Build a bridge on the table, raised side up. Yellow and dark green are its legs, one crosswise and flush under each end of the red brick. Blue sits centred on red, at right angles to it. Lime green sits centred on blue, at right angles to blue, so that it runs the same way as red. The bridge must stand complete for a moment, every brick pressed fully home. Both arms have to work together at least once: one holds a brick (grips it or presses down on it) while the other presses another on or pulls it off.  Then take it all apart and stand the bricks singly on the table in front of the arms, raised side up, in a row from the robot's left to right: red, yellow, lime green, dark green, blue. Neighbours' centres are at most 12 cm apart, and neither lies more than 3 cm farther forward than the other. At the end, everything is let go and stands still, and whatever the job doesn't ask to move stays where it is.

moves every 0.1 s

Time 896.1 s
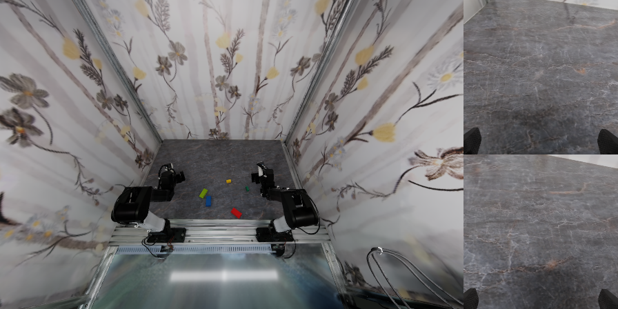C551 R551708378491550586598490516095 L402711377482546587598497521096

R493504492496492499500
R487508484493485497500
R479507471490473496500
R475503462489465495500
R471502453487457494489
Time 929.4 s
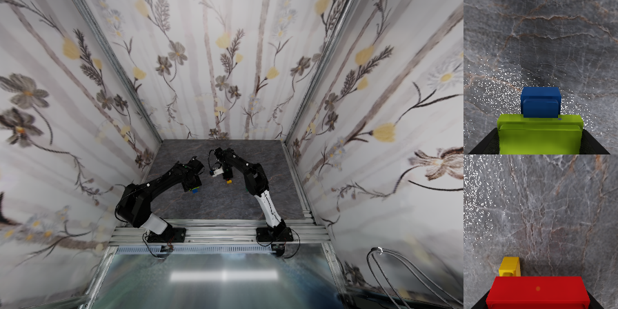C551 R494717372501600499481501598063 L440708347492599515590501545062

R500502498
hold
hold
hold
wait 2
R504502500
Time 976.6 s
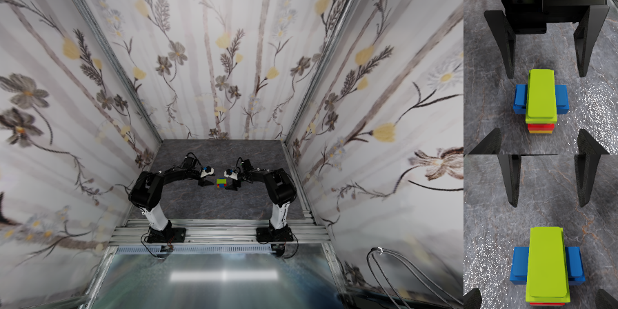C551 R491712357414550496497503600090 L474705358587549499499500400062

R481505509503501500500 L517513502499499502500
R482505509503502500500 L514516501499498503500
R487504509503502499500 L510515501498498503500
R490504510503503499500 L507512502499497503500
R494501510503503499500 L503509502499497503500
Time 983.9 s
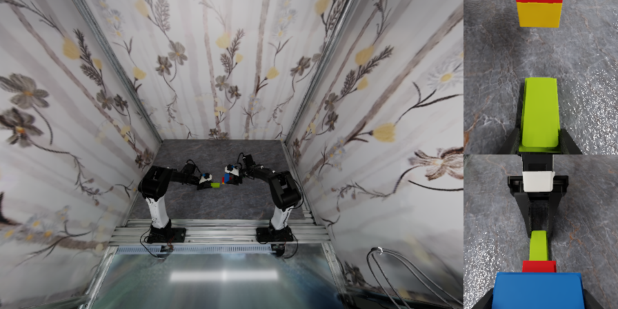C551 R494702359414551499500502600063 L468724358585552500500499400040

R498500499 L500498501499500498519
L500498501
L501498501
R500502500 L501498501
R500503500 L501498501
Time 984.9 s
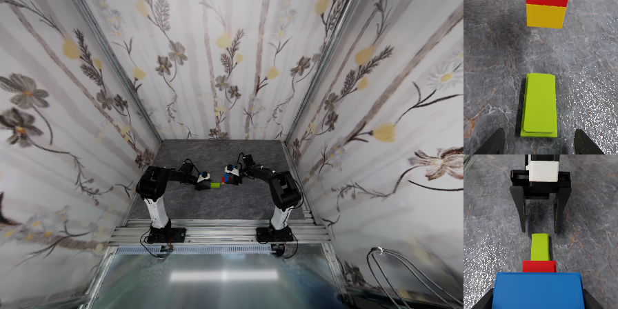C551 R493701359414550498499502600063 L465721358586551500502495400056

R500502500 L524459505505500494500
R500502500 L533465500503501494500
R500502500 L536469497502501494500
R500502500 L528473500502500494500
R501502500 L520476501503499495500
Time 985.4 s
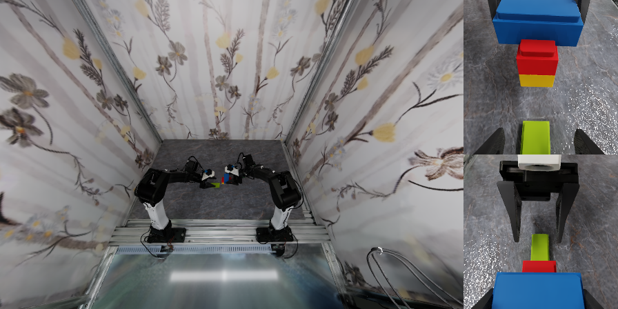C551 R493701359414550498499502600063 L475712357589546498500496400056

R501503500 L511481502503499496500
R501503500 L507485502503499498500
R501503500 L504486501503499498500
R501502500 L504487501503499498500
L503487501503500498500
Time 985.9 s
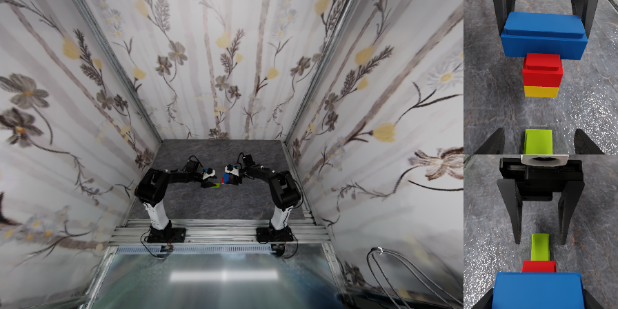C551 R493701359414550498499502600063 L477711358590544499501496400056

L503488500503500499500
L503490500503500499500
L502494499
hold
L499502499
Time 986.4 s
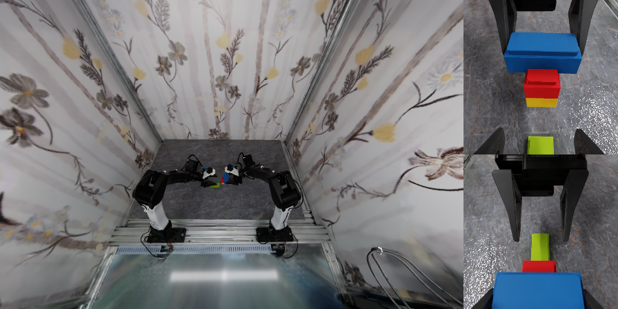C551 R493701359414550498499502600063 L478708358590543500501499400056

L499502499
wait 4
L507503502
L514506503
L521510503500501502500
L524514504
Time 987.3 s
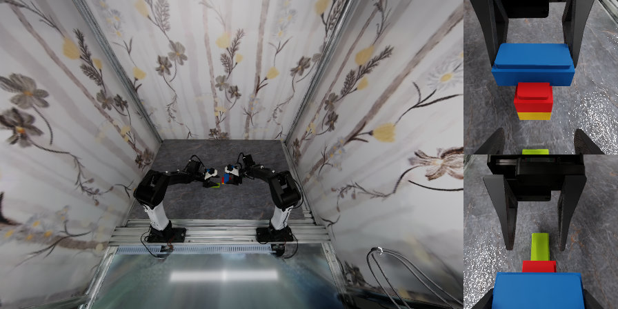C551 R493701359414551498499502600063 L482708357591542498498499400056

L520517505499500503500
L516515507
L509510510501498502500
L506507510
L504506510
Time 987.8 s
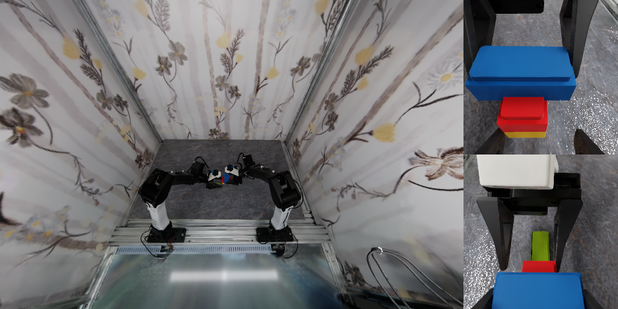C551 R494702359414551498499502600063 L486711355590544496497498400056

L502506510
L502507510
L502507510
L501506507
L500504504
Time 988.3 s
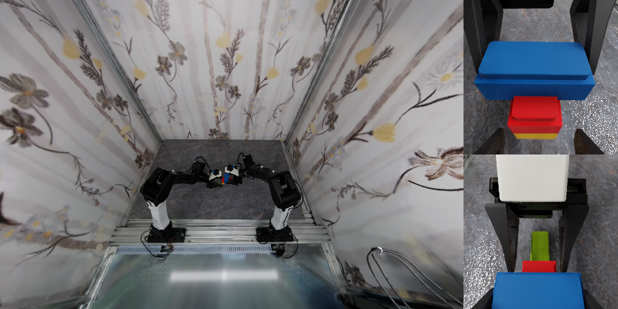C551 R494702359414551498499502600063 L487712358589545498498498400056

L500501502
hold
hold
hold
hold
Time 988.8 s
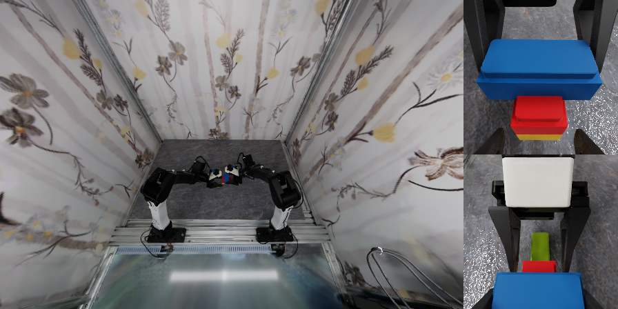C551 R493701359414551498499502600063 L487712358589545498499499400056

hold
L500500499500500500460
L500500499500500500460
L500500500500500500462
L500500499500500500470
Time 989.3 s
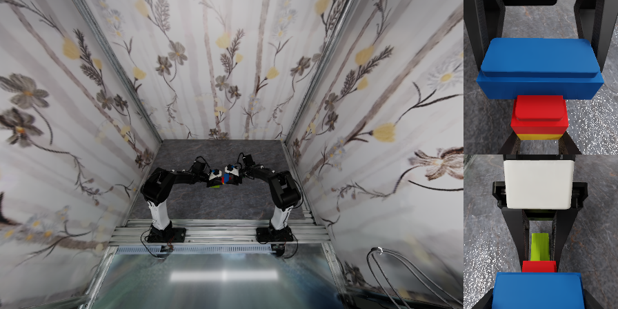C551 R493701359414551498499502600063 L487712358589545498499499400031

L500500499500500500470
L500500499500500500470
R500497499
R501492497498500499490
R501486498
R501480499
R500476500500500500490 L500504501
R499472501502500501490 L500509501501500499490
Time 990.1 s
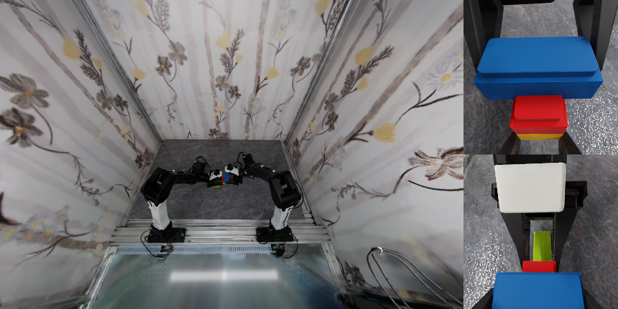C551 R494701359415552497500506600063 L488712358590544498498500400031

R498474501503500502490 L499515500500500500490
R498475500504500502490 L498521499498500501490
R497476500504499503490 L497519498497499502490
R497479501504499503490 L497512497
R497482501503499502490 L497506498
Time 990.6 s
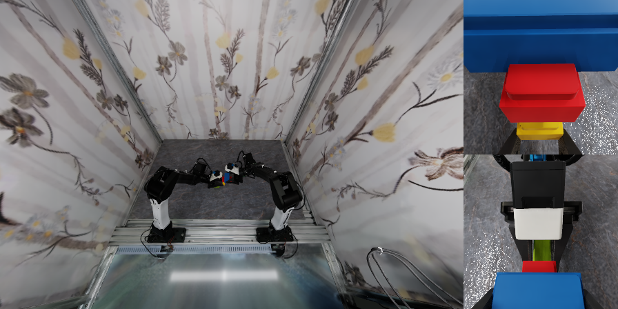C551 R494698359415552497500505600063 L488716358590544498498499400031

R497483501503500502490 L497504498
R498485501503500502490 L497505498
R498490500 L497505498
R498496500 L498504498
L498503499
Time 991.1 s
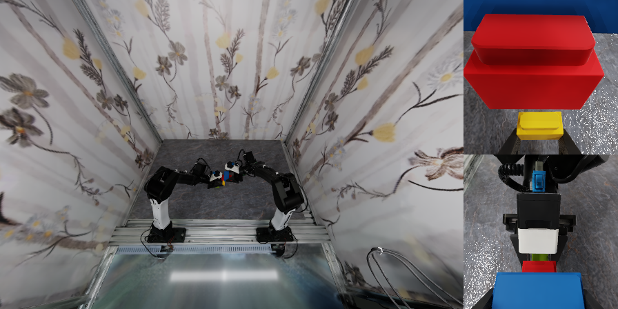C551 R493694359414550498499502600063 L488717358589545498498499400031

L498502500
L499502500
hold
hold
hold
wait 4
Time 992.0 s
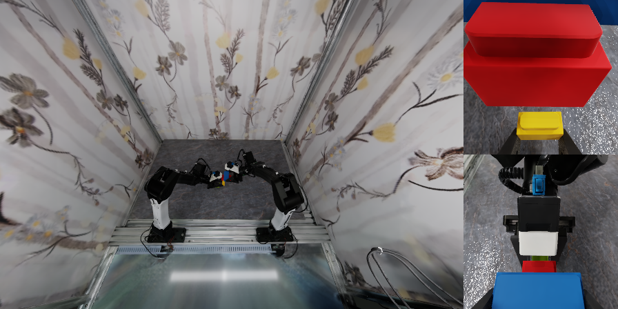C551 R493694359414550499499502600063 L487717358589545498498498400031

hold
R501502500
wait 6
L490501497499501500490
L480502493499503501490
L469497495499502500490
L466489495
L474476494502504497490
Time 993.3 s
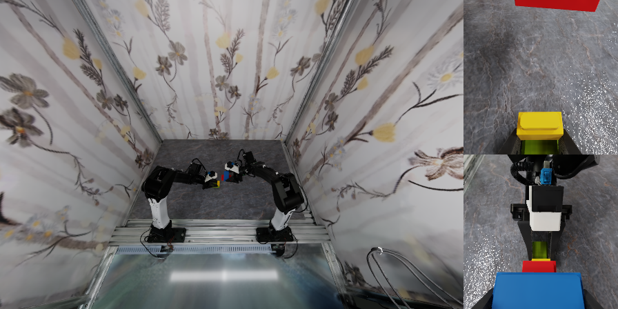C551 R493694359414550499499502600063 L476721359587548499502494400031

L484465492506506495490
L479475491506507494490
L468490492505506494490
L458505496502503495490
L457511497501501495490
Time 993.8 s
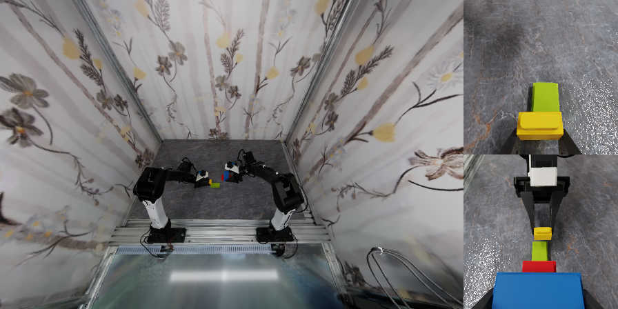C551 R493694359414550499499502600063 L462718359588547502502499400031

L470512496500502495490
L481508497501503494490
L494504497502504494490
L501501498502504494490
L504498498502503495490
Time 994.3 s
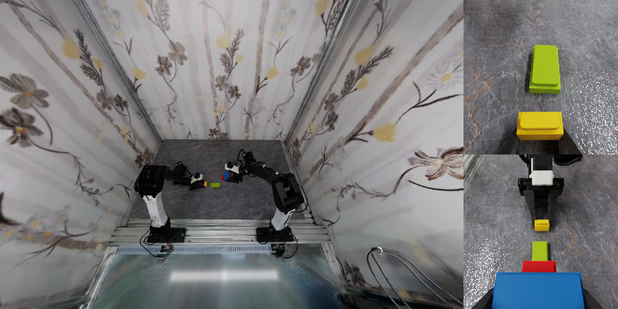C551 R493694359414550498499502600063 L455724359589545501502499400031

L504498499501502497490
L503498499
L503498498
L503498498500502498521
L503498498499502498521
L503498498500502498519
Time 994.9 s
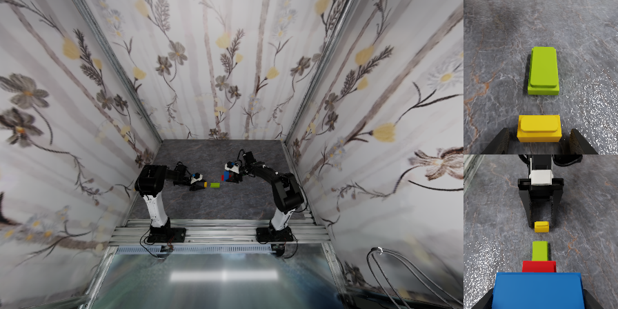C551 R493694359414550498499502600063 L455724359590543501501500400049

L502498499
L501498500
L501498500
L501498500
L496491498498500500500
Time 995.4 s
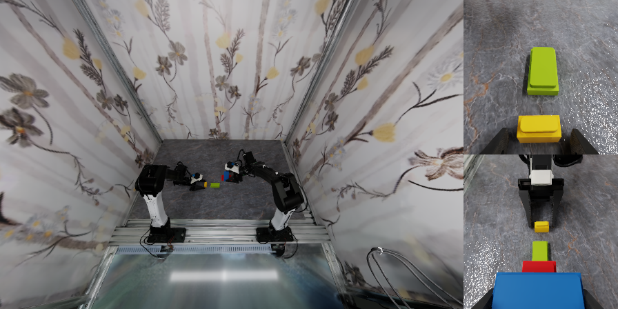C551 R493694359414550498499502600063 L455724358590543500500499400050

L490483496496500500500
L492473501497498501508
L493464508499495502508
L514453506501496503505
L533448504501497505500
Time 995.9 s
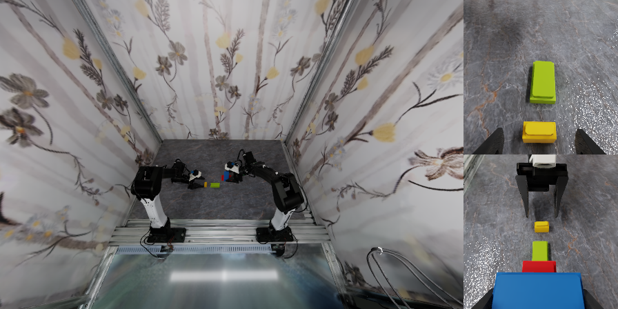C551 R493694359414550498499502600063 L455715359590544500502496400058

L549446500501498507500
L555448500501498508500
L545454506502496507500
L537458510503494506500
L524468511504493504500
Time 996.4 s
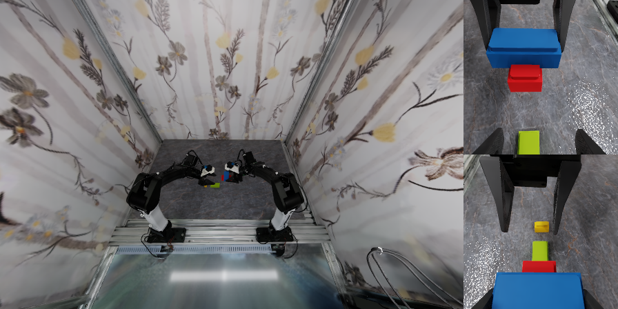C551 R493694359414550498499502600063 L477698355587550494496496400058

L517474510504494503500
L508481511505495502500
L503484512505495501500
L499487510505495501500
L499488508505496501500
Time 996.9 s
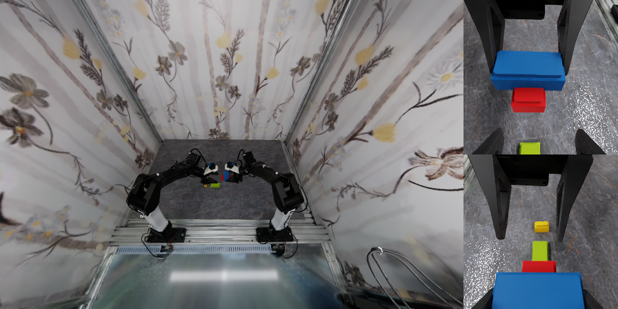C551 R493694359414550498499502600063 L480696356586552495498495400058

L499488508505497500500
L499488507505497500500
L500488507505497500500
L500490506505498499500
L500494505503499499500
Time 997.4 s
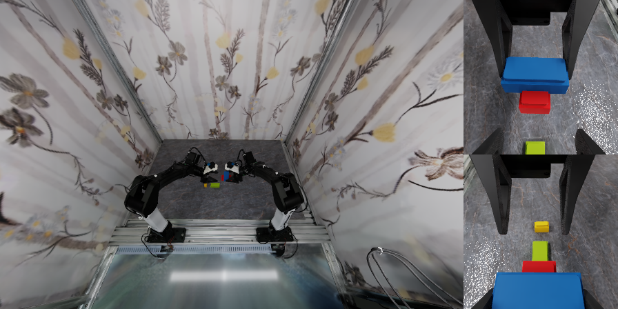C551 R493694359414550498499502600063 L480693357585552500500498400058

L500498503
hold
hold
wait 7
L507506503
L513510506
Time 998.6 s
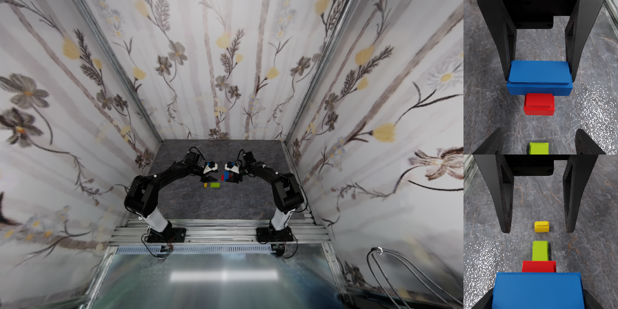C551 R493694359414550498499502600063 L480692358586551501501500400058

L520515504
L524519500
L522518497499501501500
L517517497
L509515497
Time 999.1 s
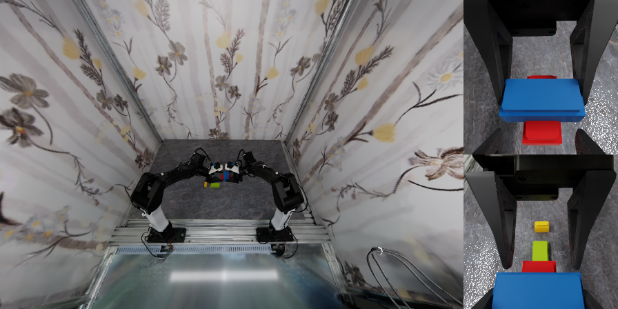C551 R493694359414550498499502600063 L488696359586551499499501400058

L504513498498499502500
L501512497497500502500
L500512496497500502500
L501512495497500502460
L501511495497500502460
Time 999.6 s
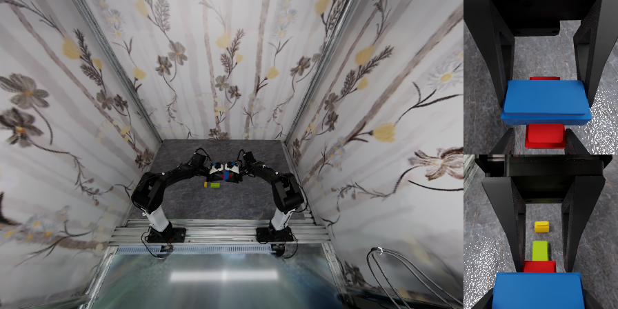C551 R493694359414550499499502600063 L488696359586551500499501400035

L500511496497500502461
L499509498498500502470
R499498499 L499508498499500501470
R499497499 L499507498499500501470
R498491499500499503490 L499506498
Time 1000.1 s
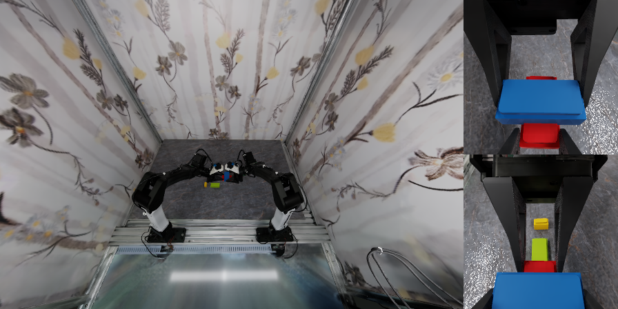C551 R494695359414551499500503600063 L489697359586551499499500400031

R498484499500499505490 L498505499
R498478499500499507490 L498505499
R498472499500499509490 L498505499
R497469499501499510490 L500506500500499499490
R497465499502498511490 L501507502501499496490
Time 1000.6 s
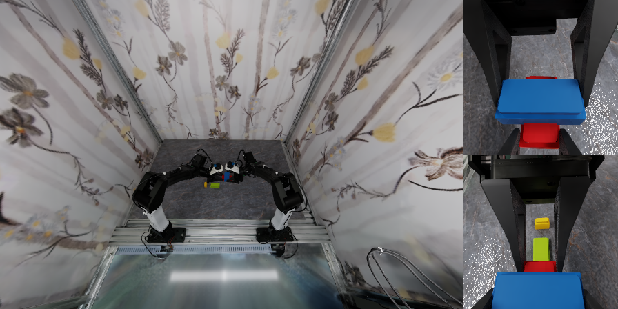C551 R494695359414551498501506600063 L489698358587549499498501400031

R497465499503498510490 L501512501500499495490
R496465499504497510490 L500517501498499495490
R495466499505497510490 L498518500497499496490
R497473503506499507490 L500505503500500494490
R498480505505500504490 L502488507504500493490
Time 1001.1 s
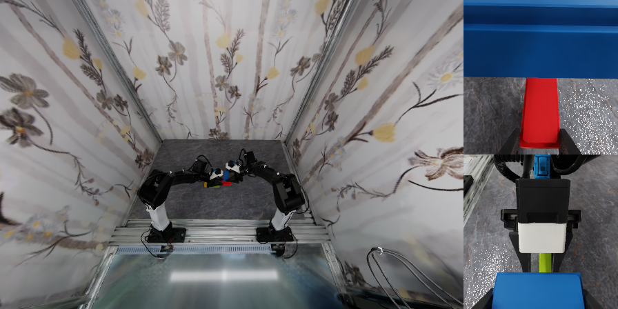C551 R493690357411545495498506600063 L488709356587550497500494400031

R499483506505501503490 L504480509506501492490
R500485506505501502490 L504480507505501493490
R500489505504501502490 L503481505504501494490
R500495503 L503482504503501494490
R501500502 L503482504503501494490
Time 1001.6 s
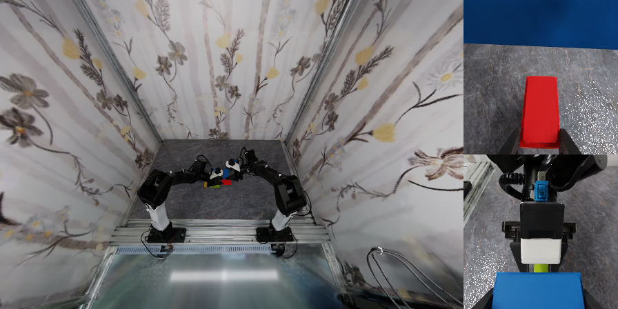C551 R493686359409542498499502600063 L488709357588548499501496400031

L502483503503502495490
R501502500 L502485502503502495490
R500502500 L502487501502502496490
R500502499 L503488501502502497490
R500502499 L502490501
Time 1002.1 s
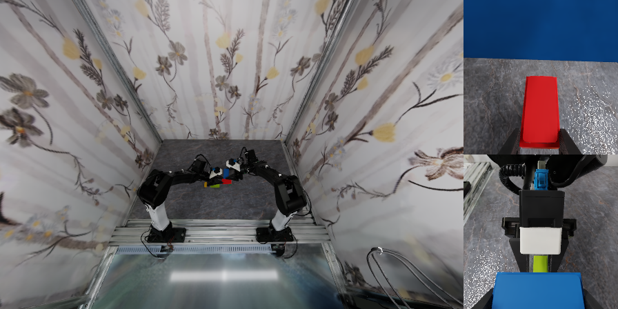C551 R493686359409542498499502600063 L488707357589545498499497400031

R500502499 L502492502
L501494502
L500498501
R500502499
hold
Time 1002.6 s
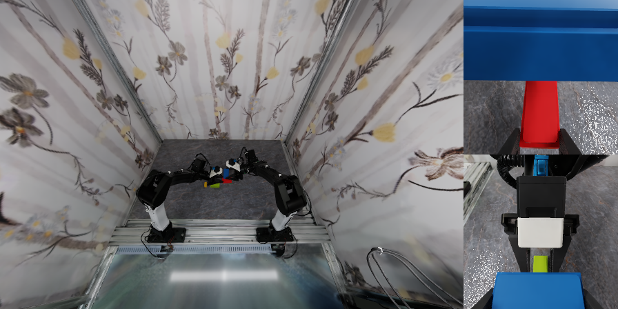C551 R493686359409542498499502600063 L489704358590544498499498400031

hold
hold
hold
hold
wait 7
R509501497500498499490 L499503501501499503490
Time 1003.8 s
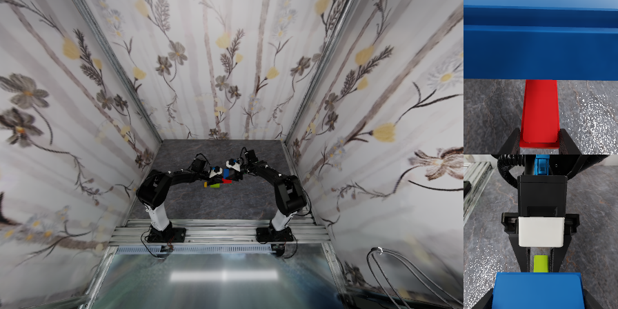C551 R493686359410543498499502600063 L488705358590544498499498400031

R518502494500497499490 L498507502500498507490
R531506499502498499490 L499507503501498507490
R540507504504499499490 L499506503501498507490
R537525503504499498490 L500505501501499506490
R530544499503497497490 L500505500500499504490
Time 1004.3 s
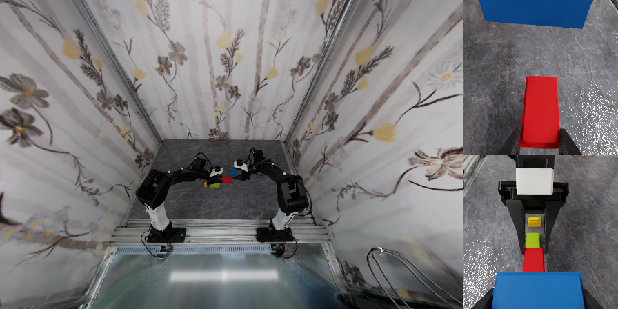C551 R506690361411546503502497600063 L488705359587549500501498400031

R522561496500496496490 L501504499500500503490
R519570496497497495490 L501504499
R515564498499498497490 L501503499
R511556500501499497490 L501503499
R506547501501499498490 L501503499
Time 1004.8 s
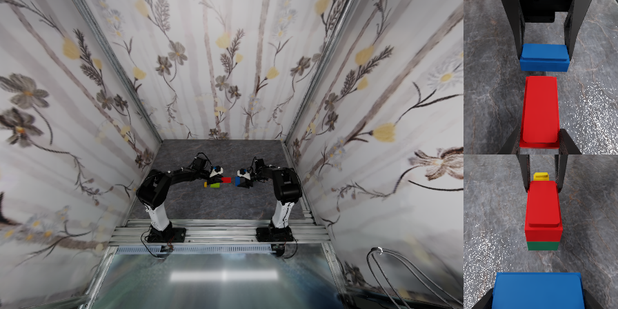C551 R512714359413549499499502600063 L488706359586550500501498400030

R503541501 L501502499
R503532501500500499490
R503525499
R503517500
R503512499
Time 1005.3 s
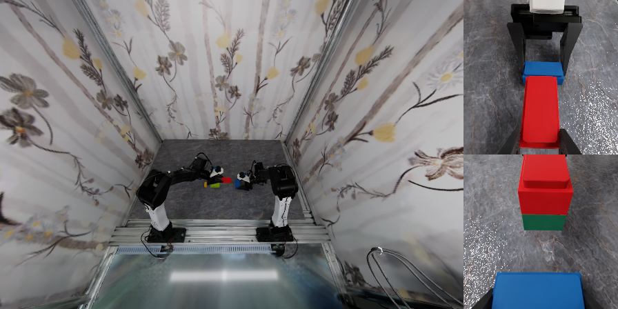C551 R512722359413549499499500600063 L488706359586551500501499400030

R503511499
R503510498497500499490
R503511497496500499521
R503511497496500498521
R502508497497500499519
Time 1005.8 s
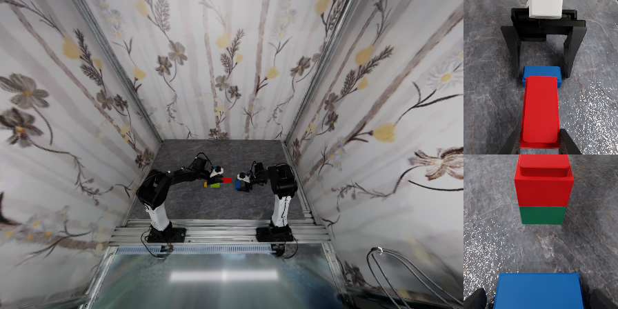C551 R513723359413550499499500600082 L488706359586551500501499400030

R501504499
hold
hold
R505493497498500500500
R509485496497499500500
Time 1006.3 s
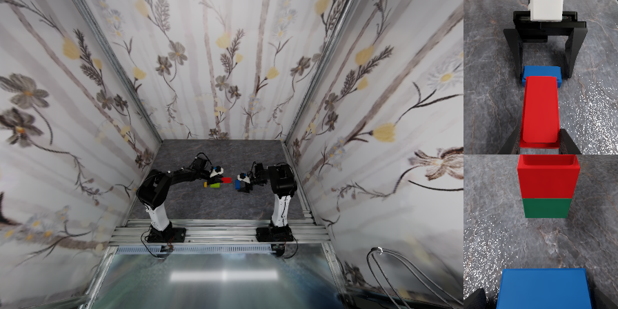C551 R514724358413550498499503600083 L488706359586551500501499400030

R508472501499500502500
R505460507501501504500
R491455506503500506500
R480453504504499509500
R477461500503498509475
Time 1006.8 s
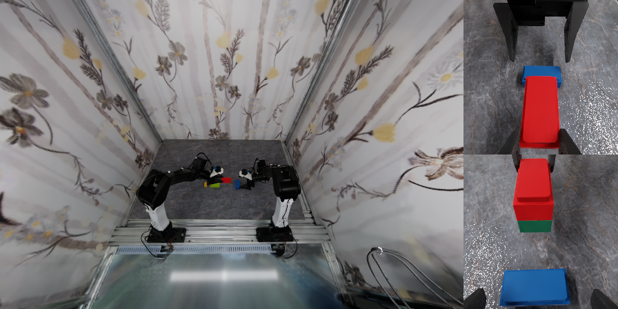C551 R515715360413549499501503600077 L488706359586551500501499400030

R478468498502498508475
R484476499502499507486
R490480501502499506500
R492482500502499505500
R493483499502499505500
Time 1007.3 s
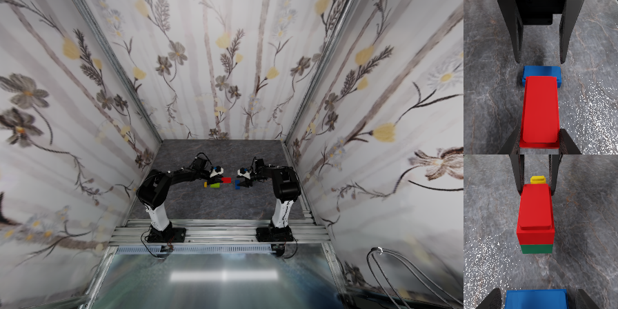C551 R512712360411546499500504600058 L488706359586551500501499400030

R493484499502499504500
R493484499503499504500
R494486499503499504500
R496491499502499503500
R498497499
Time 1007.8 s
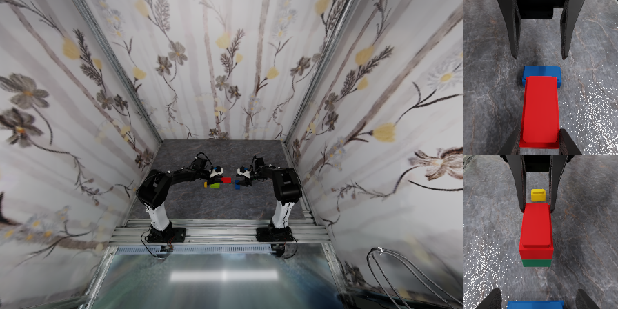C551 R510708360410543499500501600058 L488706359586551500501499400030

R500501498
R500502498
R500502498
R500502499
hold
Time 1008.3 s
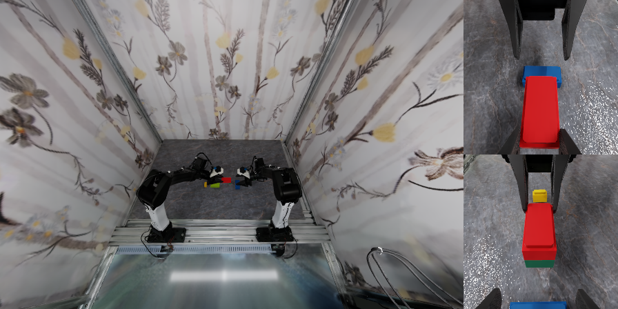C551 R510708360409542499499502600058 L488706359586551500501499400030

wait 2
R497506503
R494511506501500500500
R487515505
R483519503
R481522500
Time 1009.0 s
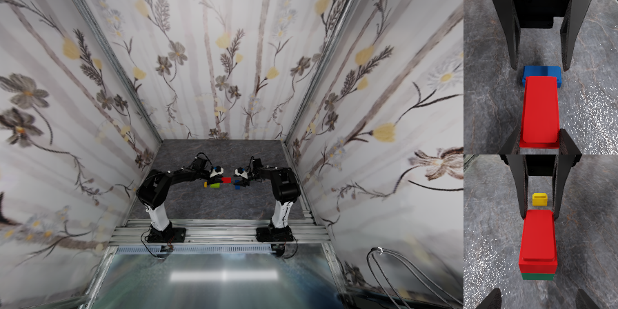C551 R505710360409541498498500600058 L488706359586551500501499400030

R482521501498501498500
R486519503498502498500
R490518504498502497500
R496516505499502497500
R500514505499503497500
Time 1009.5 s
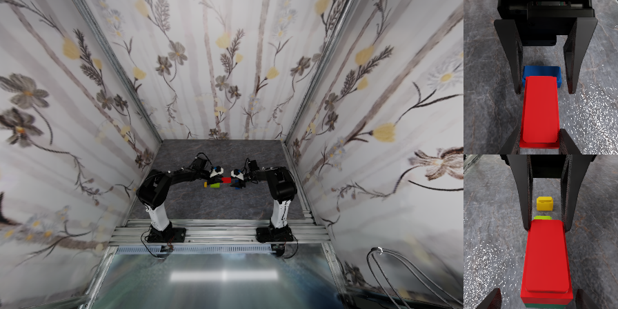C551 R500712359408540496496501600058 L488706359586551500501499400030

R502513505499503497500
R502513504499502496500
R502513504499502496500
R502513504499502496500
R502511503499501497500
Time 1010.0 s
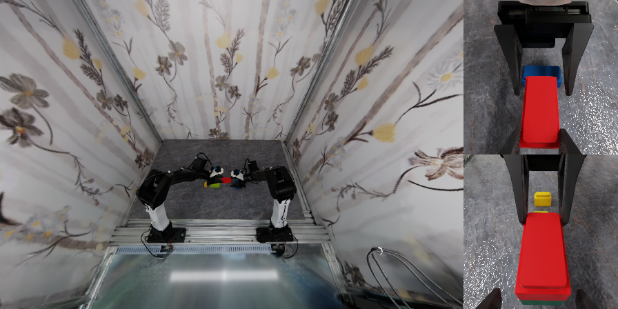C551 R500714359409542497498502600058 L488706359586551500501499400030

R501506503
R500502503
R500499503
R500498502
hold
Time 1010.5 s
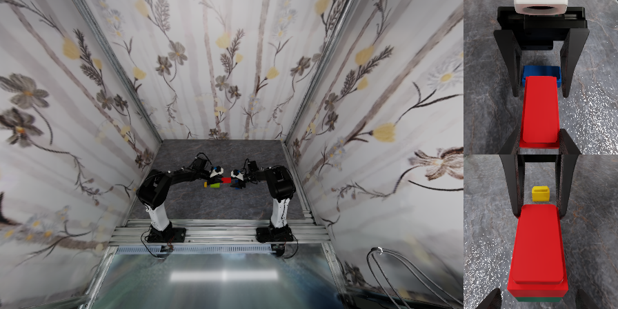C551 R500716360410543497498502600058 L488706359586551500501499400031

hold
hold
R500499500500500500460
R500499500500500500460
R500500500500500500462
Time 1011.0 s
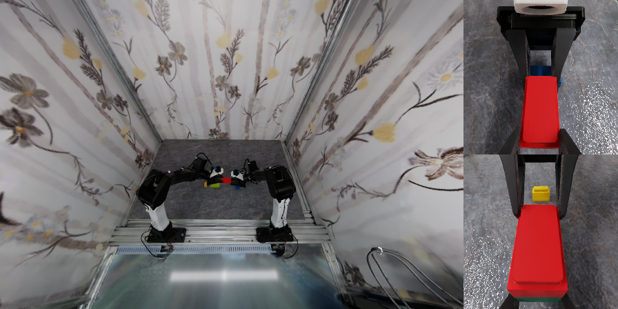C551 R500715360410543497498502600030 L488706359586551500501498400031

R500499500500500501471
R500499500500500501471
R500500500500500500471
L499494499
L499489498498500501490
L499481498
L499473499499499501490
R500505501 L500468500501500500490
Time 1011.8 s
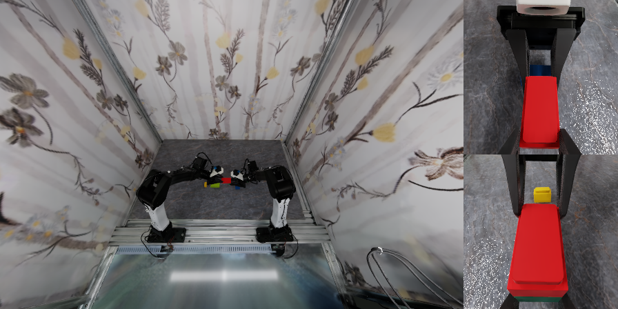C551 R500715359409542496497503600030 L487706359585552499501496400031

R500511501 L501463501503500499490
R501512502 L502466503504500498490
R501510501 L502471502504500497490
R501504500 L501479502503500498490
R501502500 L501483501
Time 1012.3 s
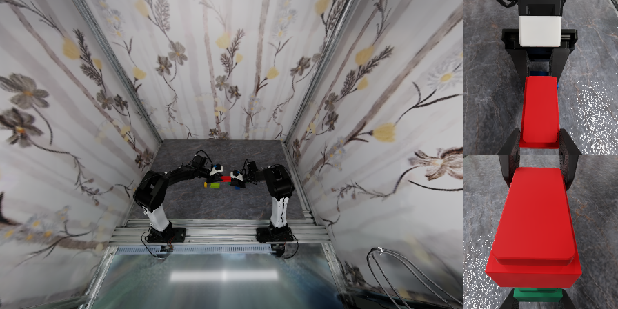C551 R499717360410542496497503600030 L487701359585552499501497400031

R501503499 L501483501
R501503499 L501482502502500498490
R501503498 L502483502503500498490
R502502498 L502487502
R501502498 L501494501
